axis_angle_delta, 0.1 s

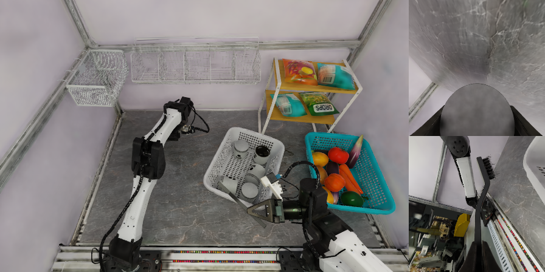R 116 -96 189, 2 99 -14, 37 -14 -92, 8. L 535 242 71, 28 49 -82, -92 -9 -37, 65. Camera -120 39 852, 63 2 -78, 1 -100 -2

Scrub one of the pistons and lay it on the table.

right position: 0.0 0.0 0.0; rotation: 0.69 -0.54 0.48 0.1; gripper: 0.0
left position: 0.7 1.8 -0.7; rotation: 0.84 -0.27 0.46 6.5; gripper: 5.2
